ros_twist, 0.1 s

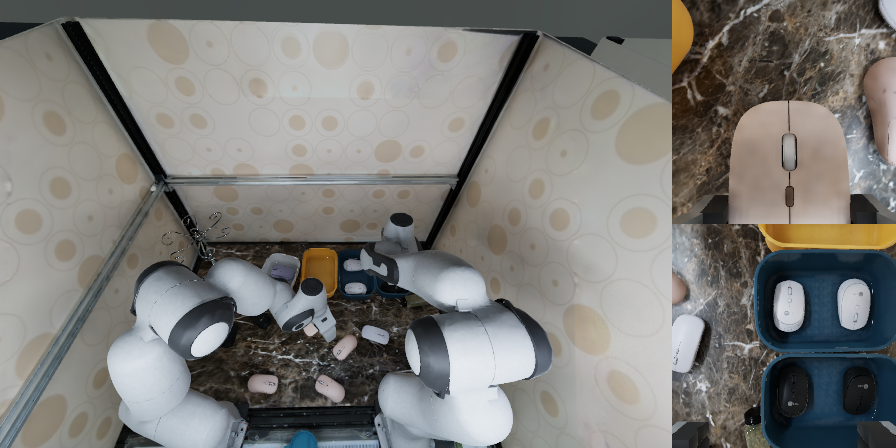R 463 -289 248, 5 -3 -100, 100 -3 5, 77. L 308 -17 92, -2 -3 -100, -82 -57 3, 55. Camera -91 -49 1128, 66 -4 -75, -3 -100 3

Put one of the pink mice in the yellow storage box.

right_twist: {linear: {x: -0.085, y: -0.059, z: 0.092}, angular: {x: 0.02, y: 0.02, z: 0.00}}
right_gripper: {position: 0.078}
left_twist: {linear: {x: 0.075, y: -0.001, z: 0.026}, angular: {x: -0.01, y: 0.00, z: -0.25}}
left_gripper: {position: 0.014}
